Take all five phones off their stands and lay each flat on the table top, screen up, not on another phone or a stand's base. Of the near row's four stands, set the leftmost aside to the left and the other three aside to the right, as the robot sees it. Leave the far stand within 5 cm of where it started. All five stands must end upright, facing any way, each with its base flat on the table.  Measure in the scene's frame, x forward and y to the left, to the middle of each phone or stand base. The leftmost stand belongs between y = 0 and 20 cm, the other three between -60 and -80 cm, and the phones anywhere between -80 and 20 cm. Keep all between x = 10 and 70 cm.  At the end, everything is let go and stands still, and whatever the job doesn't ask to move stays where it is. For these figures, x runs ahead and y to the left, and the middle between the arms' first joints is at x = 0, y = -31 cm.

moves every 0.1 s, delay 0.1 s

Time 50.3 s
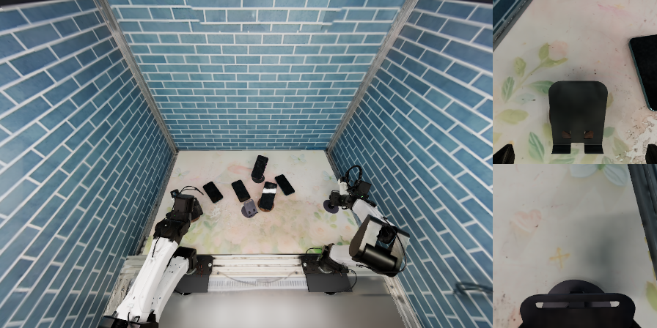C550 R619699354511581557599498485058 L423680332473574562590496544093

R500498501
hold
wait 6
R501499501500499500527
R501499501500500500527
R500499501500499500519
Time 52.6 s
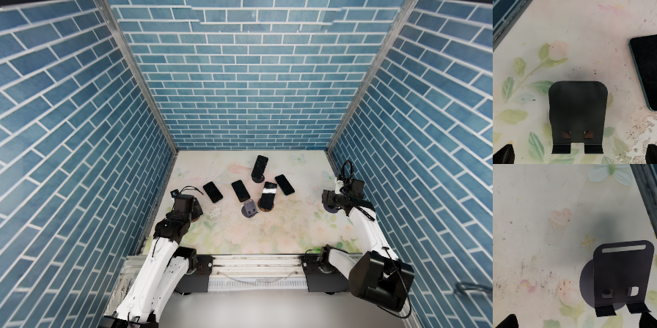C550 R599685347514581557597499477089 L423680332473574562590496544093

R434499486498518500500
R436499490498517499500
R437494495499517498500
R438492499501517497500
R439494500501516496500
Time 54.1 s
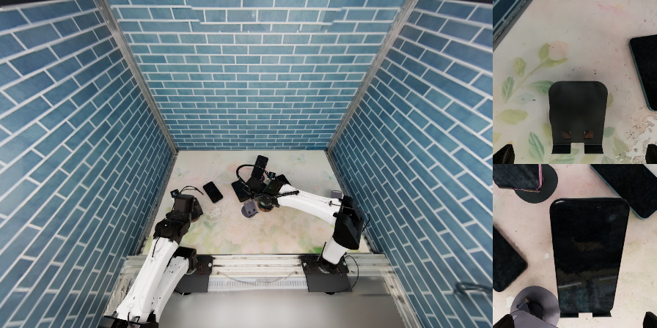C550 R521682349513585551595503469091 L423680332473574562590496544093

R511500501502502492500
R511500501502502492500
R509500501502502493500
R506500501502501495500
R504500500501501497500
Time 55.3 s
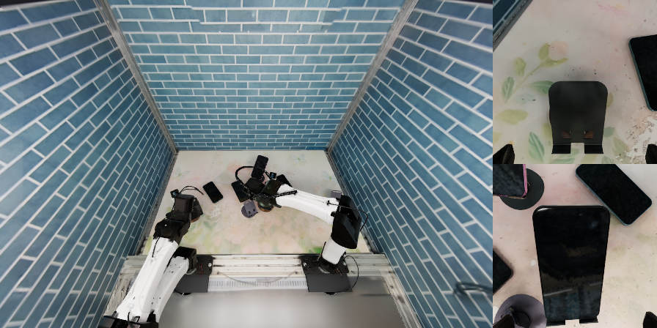C550 R524682350520582553595497468091 L423680332473574562590496544093

R496504531504492510500
R503506536504494510500
R506516533502495508500
R505523528501496506500
R502524518500497504500
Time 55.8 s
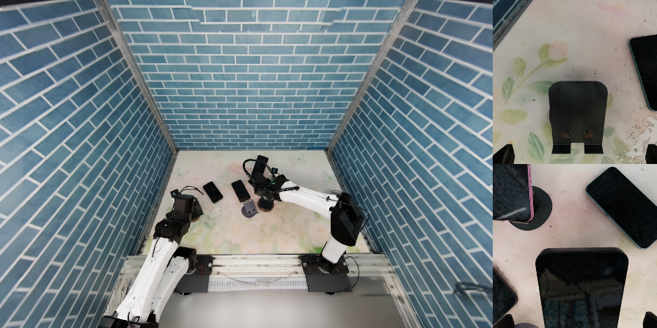C550 R527686362515581556595504470091 L423680332473574562590496544093

R502524511498497502500
R501517506498499501500
R502510503499500500500
R501506501
R501504501
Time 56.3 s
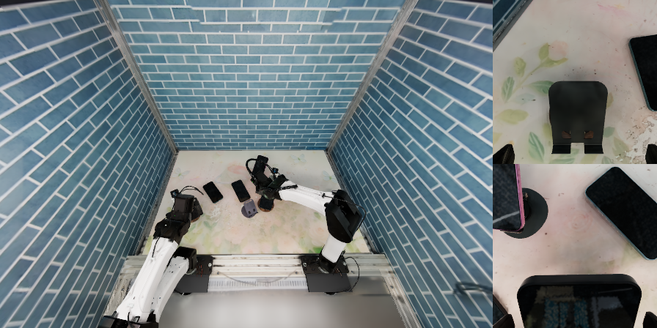C550 R528691364515582556595503470091 L423680332473574562590496544093

R501504501
R501504501
R501504501
R501504501
R501504501
R502504500
R502503500
hold
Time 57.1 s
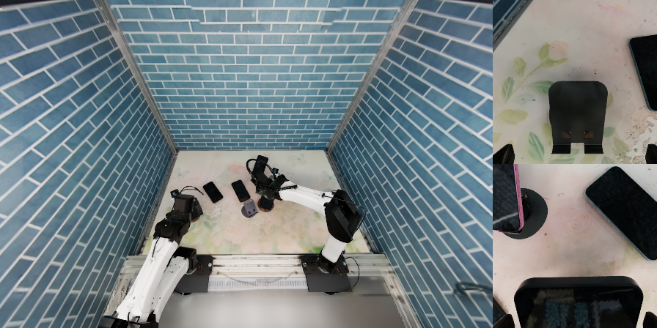C550 R529692365516581556595503469091 L423680332473574562590496544093

hold
hold
hold
hold
hold
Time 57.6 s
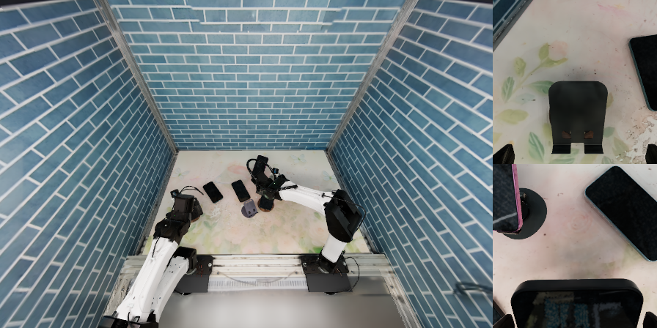C550 R528692365515582556595503470091 L423680332473574562590496544093

hold
R500500500500500500468
R500499500500500500467
R500499500500500500482
R500499500500500500488
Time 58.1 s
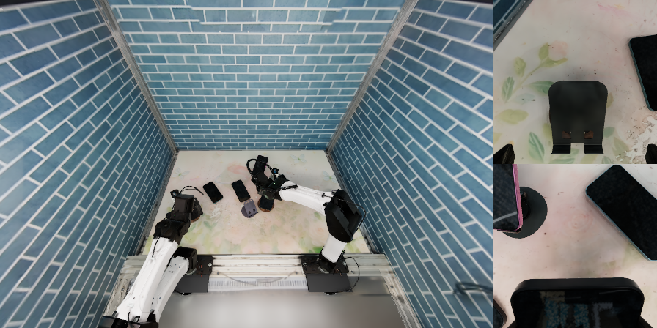C550 R528692365515582556595503470071 L423680332473574562590496544093

R500500500500500500488
R500499500500500500488
R502492504
R503485508
R505470506497500501490
R505456504496499501490
R506457492492497504490
R510467480487495506490
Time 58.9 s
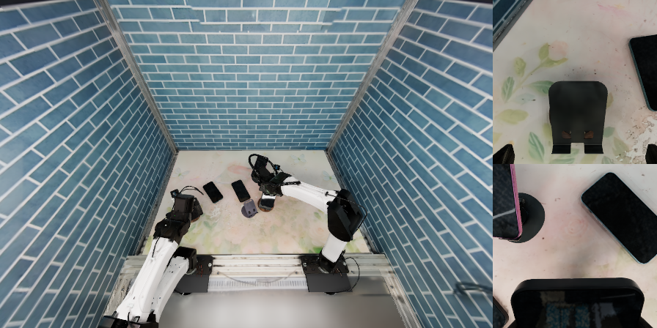C550 R530685367514585552595503470071 L423680332473574562590496544093

R527487463482495506490
R539499455480496507490
R544516455481497509490
R544531459480498510490
R533551471480500509490
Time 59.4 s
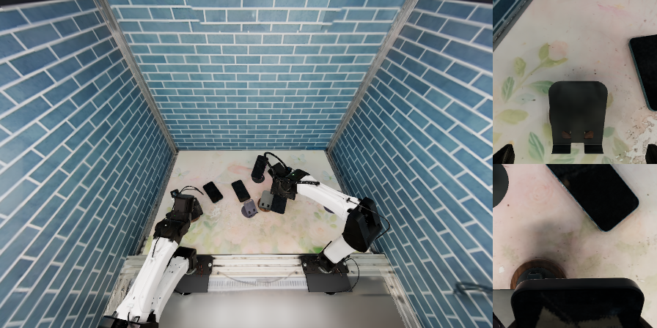C550 R547688352507595529595503469071 L423680332473574562590496544093

R522564482480501507490
R508563491483500506490
R501560497486500504490
R497542498491499503490
R496527497495499502490
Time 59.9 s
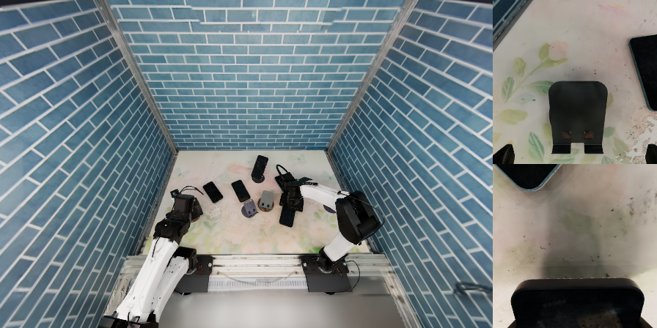C550 R555713345505600504593497465071 L423680332473574562590496544093

R496511498498499502490
R497505498
R498503497
R499503496
R499503495
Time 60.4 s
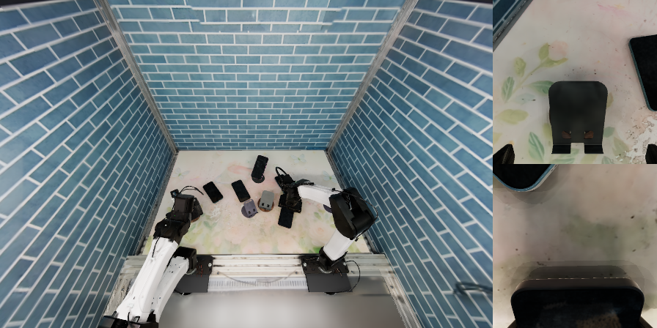C550 R554715346503600505594499465071 L423680332473574562590496544093

R499502495
R500502495
R500502495
R500501496
R501500497
